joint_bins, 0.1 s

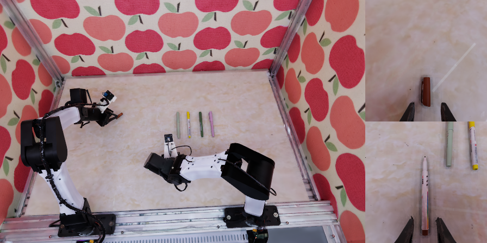R joints 66 102 53 -16 38 52, 246 -10 43, 70 4 -72, 8 -100 2, 28. L joints 6 115 73 -17 34 41, 469 256 47, 47 -51 -72, -72 -69 2, 31. Camera -137 -44 913, 53 -2 -84, -5 -100 -1

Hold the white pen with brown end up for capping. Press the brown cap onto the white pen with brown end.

124 131 131 131 126 123 70 127 130 131 128 128 127 81
